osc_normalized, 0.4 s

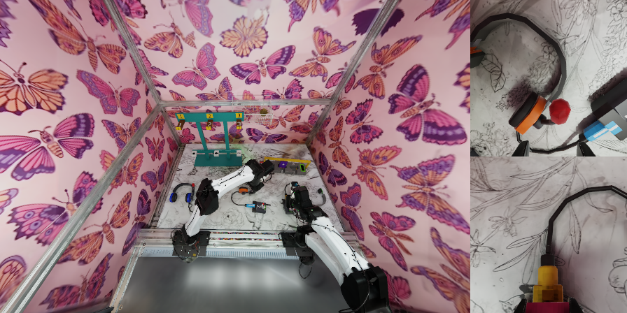R 217 -282 63, 63 -1 -78, -1 -100 1, 28. L 261 -51 130, 17 -2 -99, -81 -58 -12, 34. Camera -107 35 872, 63 3 -78, 2 -100 -2

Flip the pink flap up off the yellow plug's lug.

[0.000, 0.006, 0.000, -0.005, 0.002, 0.004, 0.53, 0.001, -0.003, -0.002, 0.000, 0.000, 0.000, 0.21]
